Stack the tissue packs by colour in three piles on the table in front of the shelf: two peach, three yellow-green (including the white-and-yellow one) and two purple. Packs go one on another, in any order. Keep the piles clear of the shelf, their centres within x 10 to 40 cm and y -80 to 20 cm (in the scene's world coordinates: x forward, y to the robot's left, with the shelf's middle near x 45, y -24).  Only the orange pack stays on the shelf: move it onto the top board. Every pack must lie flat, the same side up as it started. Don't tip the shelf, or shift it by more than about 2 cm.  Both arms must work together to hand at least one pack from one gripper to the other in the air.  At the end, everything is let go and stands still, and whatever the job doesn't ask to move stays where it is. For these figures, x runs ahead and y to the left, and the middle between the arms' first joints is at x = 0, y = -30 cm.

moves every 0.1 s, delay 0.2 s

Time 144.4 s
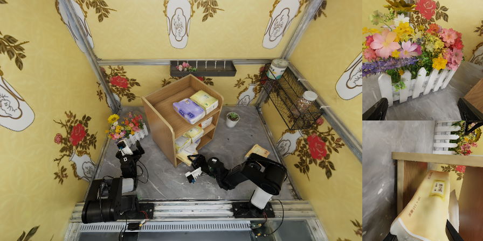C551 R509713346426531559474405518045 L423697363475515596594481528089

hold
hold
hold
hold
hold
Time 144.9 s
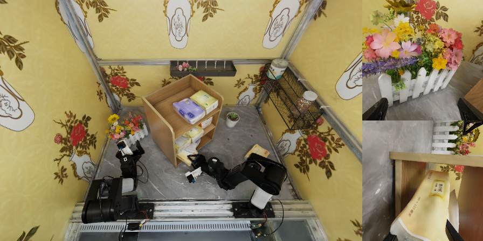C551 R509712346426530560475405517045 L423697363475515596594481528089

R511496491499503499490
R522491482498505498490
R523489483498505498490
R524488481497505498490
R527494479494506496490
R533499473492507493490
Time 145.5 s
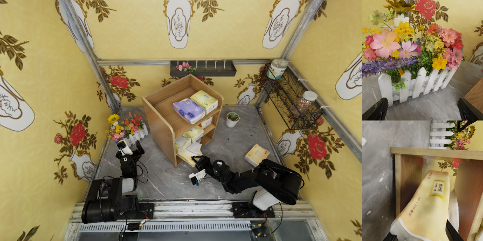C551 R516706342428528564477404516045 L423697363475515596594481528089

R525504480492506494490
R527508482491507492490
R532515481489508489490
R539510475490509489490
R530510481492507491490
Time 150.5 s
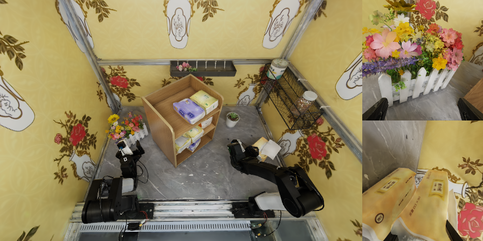C551 R608706353578533553528406518044 L423697363475515596594481528089

R503513496496501498490
R503510496496501498490
R503507495496501498490
R503505495496501497490
R504505495496501497490
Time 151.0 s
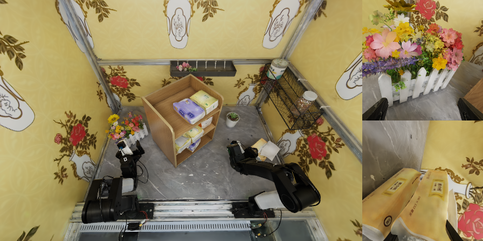C551 R608709353578533553529406517044 L423697363475515596594481528089

R504506494496501497490
R504506494495501497490
R503504495495501497490
R503502496496501497490
R502500497498501498490
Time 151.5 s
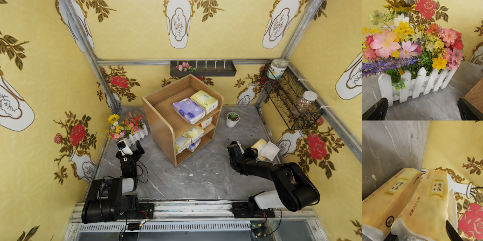C551 R608710353578534552528406519044 L423697363475515596594481528089

R501499498
R501498499
R501498500
R500498501
R500498501
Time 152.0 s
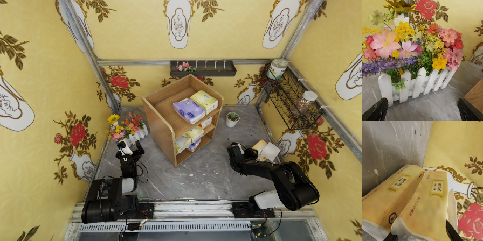C551 R609711352579534551527406521044 L423697363475515596594481528089

hold
R500498501
R499499501
R499499501
R499499501
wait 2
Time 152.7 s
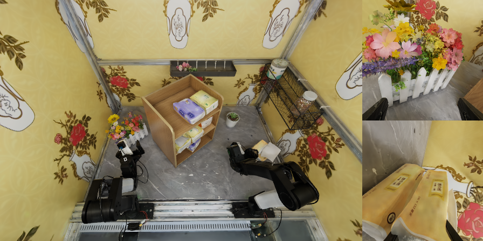C551 R609711352580533551526406521044 L423697363475515596594481528089

hold
hold
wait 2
R500499501500500500514
R500499501500500500512
R500500501500500500510
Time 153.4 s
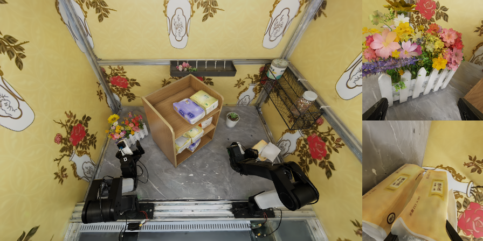C551 R609710352580533551526406520045 L423697363475515596594481528089

hold
hold
hold
R500499500497499503514
R501497501496499505514
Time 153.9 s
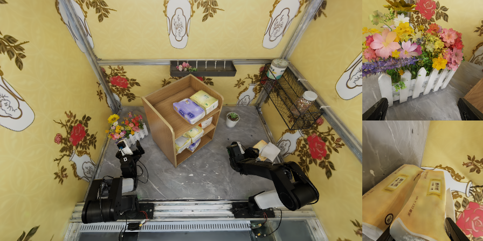C551 R609710352580533551526406520055 L423697363475515596594481528089

R498496499494499509507
R494496496493499512500
R484500489492499512500
R477504482491499512500
R478493479492499509500
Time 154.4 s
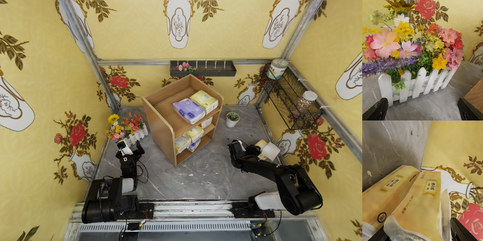C551 R608706353578540549533408522069 L423697363475515596594481528089

R484478479493500506500
R488462483495499504520
R486454486496497503520
R487465491495489501511
R488478494494482499500
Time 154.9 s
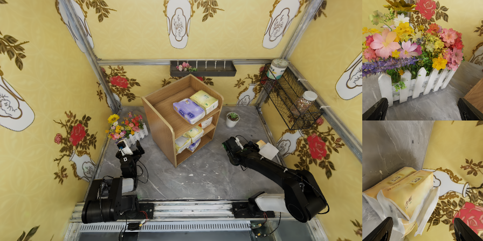C551 R599694351573546552539411524088 L423697363475515596594481528089

R489488499494476497500
R484492507494472496500
R479493514495470497500
R476492519496468497500
R475491521497467497500
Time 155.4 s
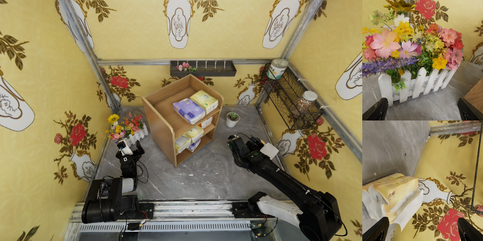C551 R595684351559544567531410532088 L423697363475515596594481528089

R474490521499467497500
R472489521500466498500
R470489520500465498500
R468488518501464498500
R466487516501463498500
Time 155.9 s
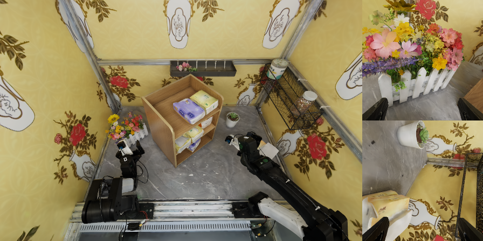C551 R590678358536543583517410540088 L423697363475515596594481528089

R464487514502463499500
R463485512503463499500
R461481509504463500500
R459475507506462500500
R449466503508462502500
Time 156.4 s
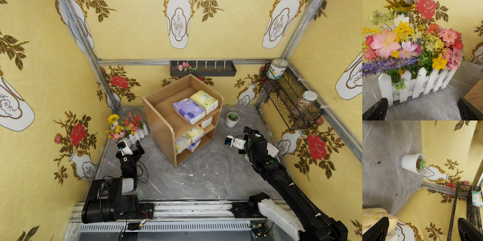C551 R583676363507544589500410544088 L423697363475515596594481528089

R439460499509463503500
R437462493509466504500
R439467487507469504500
R446473484506473503500
R450475482506476503500
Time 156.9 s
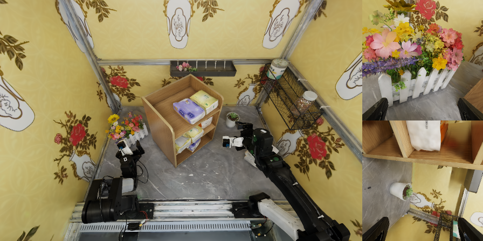C551 R566664363473537589488407535088 L423697363475515596594481528089

R451476480505477503500
R452477479505477503500
R466481484504482503500
R466482484504482502500
R463481482504481502500
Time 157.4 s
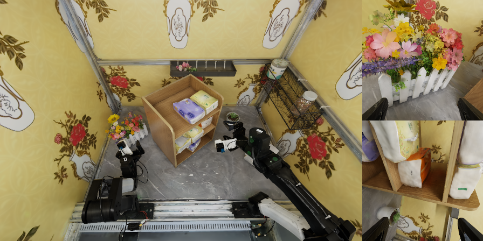C551 R550655358451531582484405526088 L423697363475515596594481528089

R455478479505478503500
R466482483504483503500
R469484487504485502500
R471484491504486502500
R469482491505486503500
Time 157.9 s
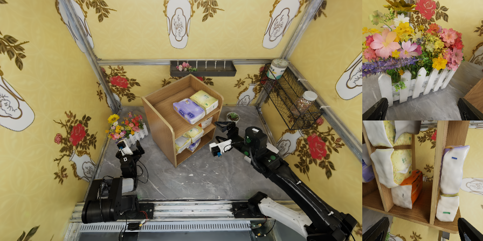C551 R539651354439528574481404521088 L423697363475515596594481528089

R476484492505488503500
R480487496504491503500
R482487500504493503500
R481488501504493503500
R483489501504494502500
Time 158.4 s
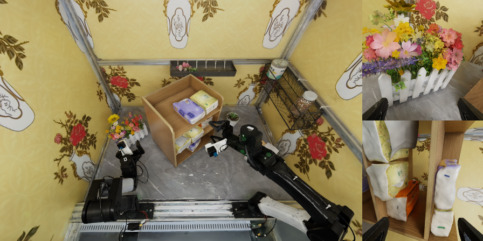C551 R532649354433527569480404519088 L423697363475515596594481528089

R485488501503495502500
R486487501504495503500
R486488501504495503500
R487490500503496503500
R489490499503496502500
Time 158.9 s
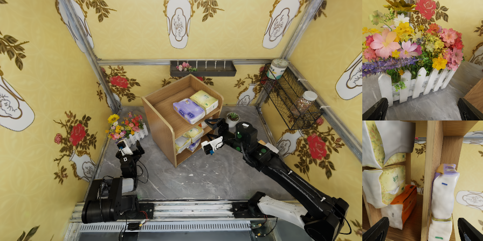C551 R528649356432527568480404518088 L423697363475515596594481528089

R492489497503496503500
R494489497503496503500
R494490496503496503500
R494490496503496503500
R495492496502497502500
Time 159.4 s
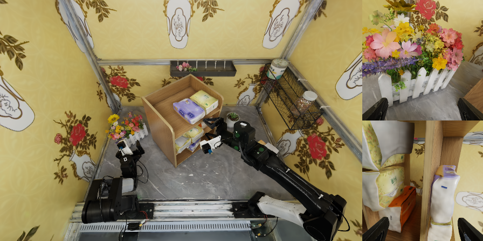C551 R527649356432527568480404518088 L423697363475515596594481528089

R495494496502497502500
R496496497501497501500
R498498498
hold
hold
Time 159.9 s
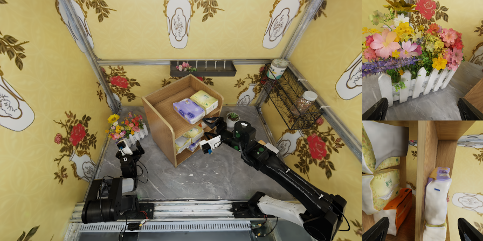C551 R525646356429524566482403515088 L423697363475515596594481528089

hold
hold
R500500504499504498500
R499500507497508497500
R493501514495508495500
R489507521493507493500
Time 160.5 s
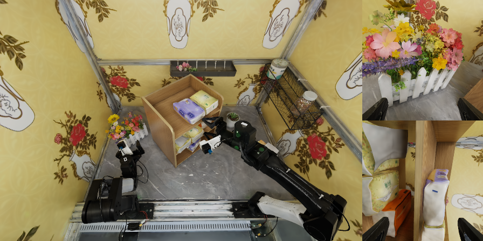C551 R524644356429523567482403514088 L423697363475515596594481528089

R487512528491506493500
R485515529491504493500
R485515527491503494500
R486514525493503494500
R490516520494503495500
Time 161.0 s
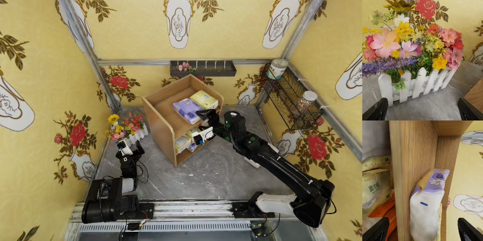C551 R517643365433531568477405520088 L423697363475515596594481528089

R493518515495503496500
R497527510496502497500
R499532507497502498500
R502532503497502498500
R504531500497502498500
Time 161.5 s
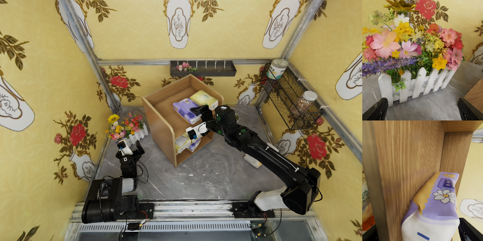C551 R513647371434534567474406523088 L423697363475515596594481528089

R509527493499502500500
R515531485499502500500
R520534479499502500500
R521537478497502499500
R519533479496502499500
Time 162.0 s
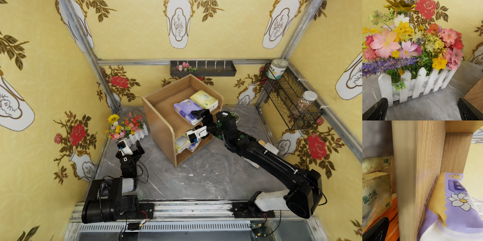C551 R515650368433526569479404517089 L423697363475515596594481528089

R519529480495502498500
R514516486492502495486
R509504492490502493486
R505500498487502491460
R503499500487502490460
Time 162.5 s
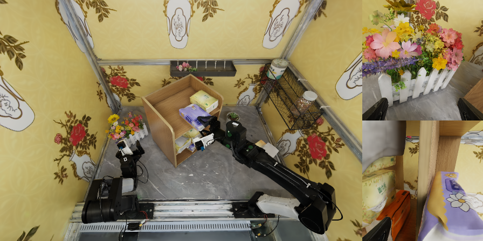C551 R520648361432522570482403513075 L423697363475515596594481528089

R501501502489502492460
R500505503490502493460
R500504502493502495464
R501501501495502497464
R504498497497502498464
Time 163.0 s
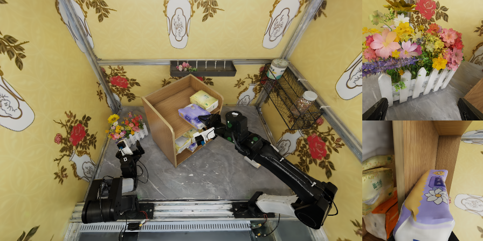C551 R520642362434532568476405521037 L423697363475515596594481528089

R506495495497502498490
R507494492498502499490
R508493491
R509494490
R510492490
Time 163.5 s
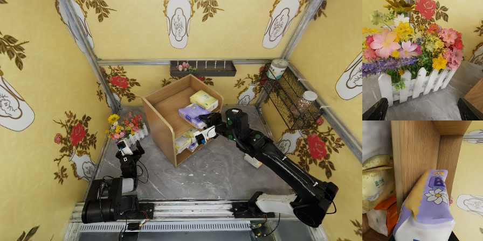C551 R521641361435536567473407524037 L423697363475515596594481528089

R509492490
R509491491
R508491492
R506493494
R505493496
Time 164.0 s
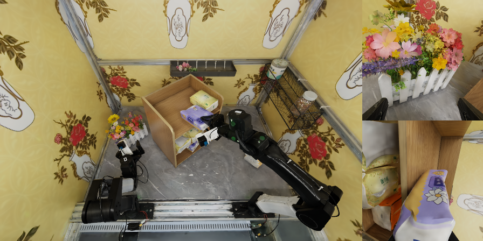C551 R523640358435537567473407525037 L423697363475515596594481528089

R504493497
R504493497
R503493497
R503492497
R503493498
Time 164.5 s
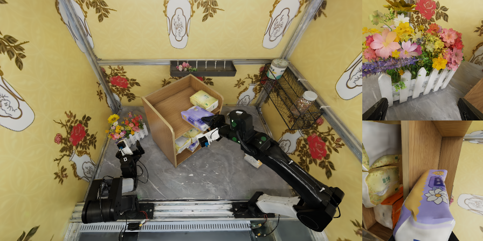C551 R524640357436537567472407525037 L423697363475515596594481528089

R502495499
R501498500
hold
hold
hold
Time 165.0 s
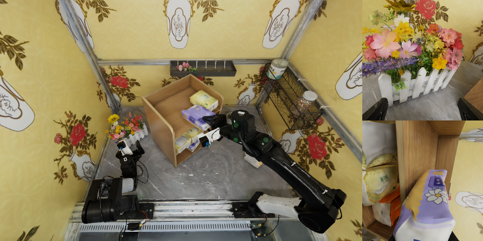C551 R525638357436536568474407525037 L423697363475515596594481528089

R510499490501501501490
R520498479502502502490
R521499478502502502490
R524503475502503501490
R524509476501504500490
R527516474499504499490
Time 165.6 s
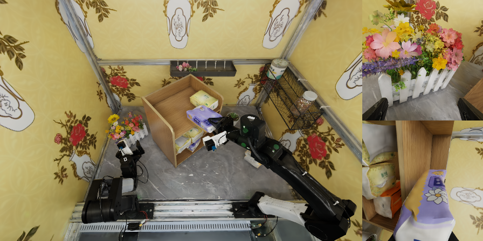C551 R531632349436528571480404519037 L423697363475515596594481528089

R533523484499506499490
R537528495498508499490
R535535505497509498490
R530539514496508498490
R524539517497506498490
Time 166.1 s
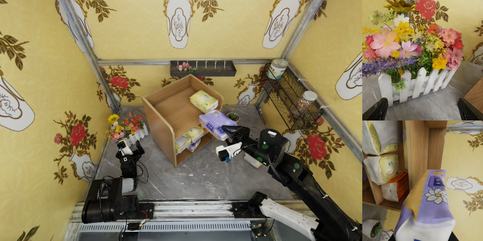C551 R546635342442524578484403518037 L423697363475515596594481528089

R523539521497505498490
R512526515
R512522514501501499490
R514522516502501499490
R521531520501504498490
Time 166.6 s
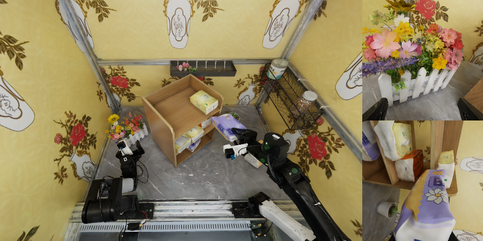C551 R557647348452528583486404525037 L423697363475515596594481528089

R525534522500505498490
R523531521501504498490
R523531522501503499490
R513521515
R511524514502501498490
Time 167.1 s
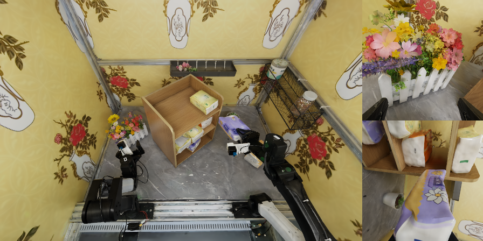C551 R569658355463530588488405527036 L423697363475515596594481528089

R513529515502502498490
R519538518500505498490
R520543517500510498490
R517544515501512498490
R513536511502512499490
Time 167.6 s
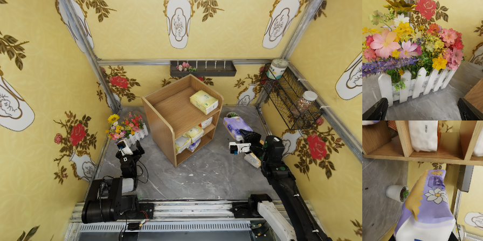C551 R576670361471531590490405529036 L423697363475515596594481528089

R511534508503516499490
R509534507504521500490
R508528505503518500490
R511532503502521500490
R511531501503524500490
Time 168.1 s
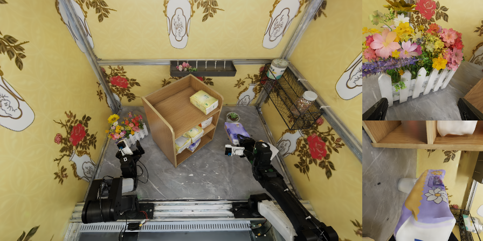C551 R576687362485533593493406533036 L423697363475515596594481528089

R509528500503521500490
R509533497502523500490
R512532497505527501490
R511525497505523501490
R512525496504521501490
